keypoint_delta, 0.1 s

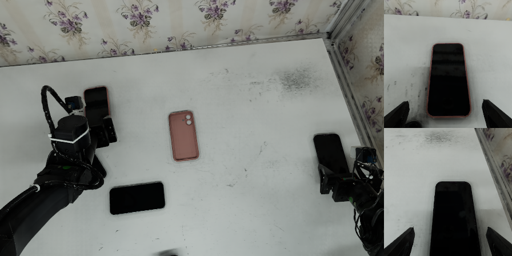R 387 711 172, -4 60 80, 100 -3 7, 92. L -285 705 299, -15 60 78, 98 -1 20, 92. Camera 761, 0 93 37, 100 0 0

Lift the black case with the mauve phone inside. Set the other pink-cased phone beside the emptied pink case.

R503508515495501500504501500 L497511524505500500496500500
